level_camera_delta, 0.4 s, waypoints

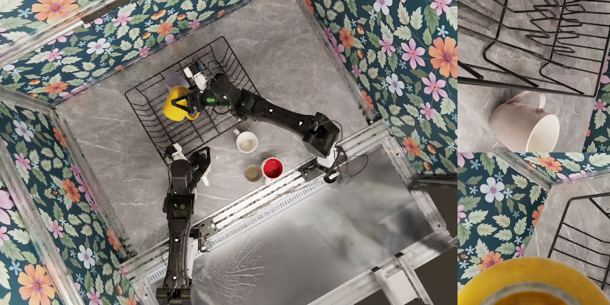R -167 971 239, -96 26 4, 24 79 57, 81. L -88 1019 54, 33 65 69, 41 -75 51, 40. Camera 1216, 0 100 5, 100 0 0

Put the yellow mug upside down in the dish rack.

R450551499539497477458 L483523440465514532501
